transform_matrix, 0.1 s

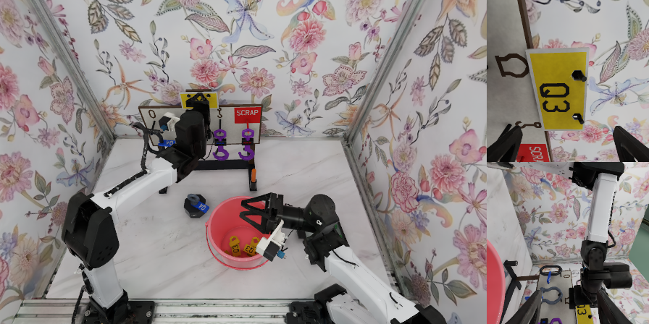R 192 -65 303, 14 99 7, 3 -7 100, 55. L 513 77 374, 100 3 -2, 2 -2 100, 93. Camera -130 -55 880, 64 0 -77, 0 -100 1
right matrix: -0.989 0.032 0.143 0.192 0.140 -0.072 0.987 -0.065 0.042 0.997 0.067 0.303; gripper: 0.055
left matrix: -0.032 0.022 0.999 0.513 0.999 -0.024 0.032 0.077 0.025 0.999 -0.022 0.374; gripper: 0.093

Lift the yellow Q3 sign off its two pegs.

right matrix: -0.988 0.033 0.153 0.194 0.150 -0.073 0.986 -0.066 0.044 0.997 0.067 0.303
left matrix: -0.035 0.023 0.999 0.516 0.999 -0.016 0.036 0.076 0.017 1.000 -0.023 0.368; gripper: 0.094
